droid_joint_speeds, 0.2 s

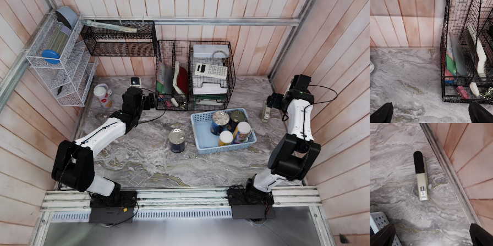R joints -24 89 79 -46 1 0, 363 -470 198, 50 -25 -83, -43 -90 1, 86. L joints -22 83 55 1 -19 -11, 428 187 209, 90 -2 -43, -1 -100 1, 86. Camera -189 0 948, 53 -2 -85, -2 -100 1

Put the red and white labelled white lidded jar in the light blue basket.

[0.00, 0.00, 0.00, 0.00, 0.00, 0.00, 0.00, 0.26, 0.06, 0.06, 0.00, -0.04, -0.05, 0.00]
